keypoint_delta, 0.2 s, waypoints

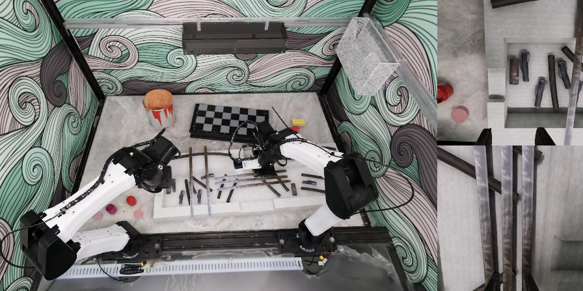R 151 841 431, -24 97 2, -11 -5 99, 18. L -191 762 356, -2 96 28, 100 0 8, 36. Camera 918, 1 83 55, 100 -1 0

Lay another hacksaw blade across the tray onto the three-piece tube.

R493517503490498508492497499 L500500500505500499496500499
